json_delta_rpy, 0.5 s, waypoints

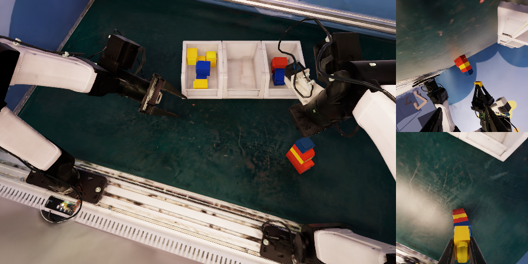R 254 -227 165, 26 3 -97, 61 -78 14, 15. L 250 79 103, 6 -91 -41, 88 -14 45, 49. Camera -87 -78 699, 42 13 -90, 28 -96 -1

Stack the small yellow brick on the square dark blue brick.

{"right": {"position": {"x": -12.7, "y": -15.3, "z": -14.5}, "rotation": {"roll": -1.9, "pitch": 5.8, "yaw": 7.0}, "grip": 0.00}, "left": {"position": {"x": -2.8, "y": 33.1, "z": 37.8}, "rotation": {"roll": 0.0, "pitch": 1.0, "yaw": -0.1}}}
